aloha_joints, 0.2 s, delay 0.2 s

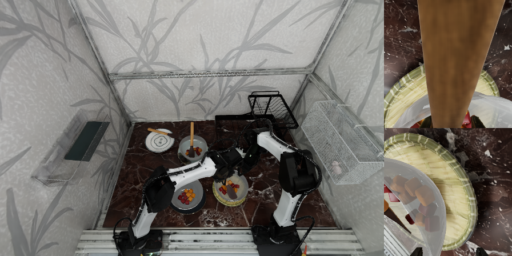R joints 8 107 79 -77 -22 -35, 270 -202 88, -29 34 -90, 58 -68 -44, 43. L joints -61 120 101 -52 -8 -81, 256 -103 96, 28 -21 -94, 34 -89 30, 30. Camera -132 36 904, 67 1 -75, -3 -100 -4
[-1.056, 2.092, 1.765, -0.911, -0.135, -1.422, 0.31, 0.145, 1.867, 1.382, -1.348, -0.381, -0.609, 0.46]

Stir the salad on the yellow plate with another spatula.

[-1.053, 2.082, 1.761, -0.894, -0.151, -1.413, 0.31, 0.146, 1.861, 1.394, -1.367, -0.406, -0.607, 0.46]
